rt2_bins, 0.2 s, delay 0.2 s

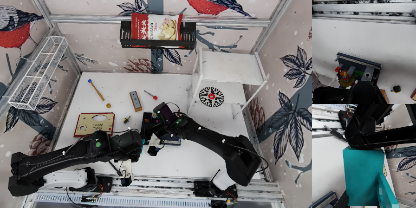R 173 64 174, -25 80 -54, 29 60 75, 36. L 98 78 194, 18 -33 -93, -1 94 -33, 27. Camera -108 -19 932, 54 2 -84, 4 -100 0

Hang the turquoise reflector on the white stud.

0 130 127 128 127 129 127 255 128 129 128 129 129 128 134
